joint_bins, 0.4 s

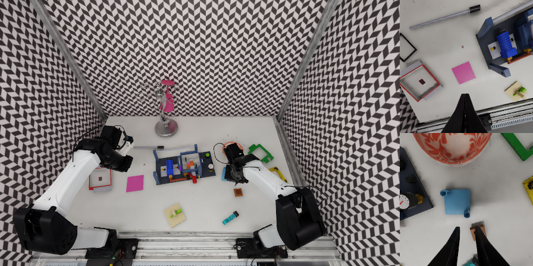R joints 21 83 54 -46 7 32, 280 -220 72, 26 -4 -96, -20 -98 -1, 28. L joints -7 80 73 -68 2 7, 286 266 167, 24 -6 -97, -25 -97 0, 0. Camera -107 -60 880, 63 0 -77, 0 -100 -1

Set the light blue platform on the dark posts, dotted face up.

127 134 125 138 128 128 80 128 128 128 128 128 128 0
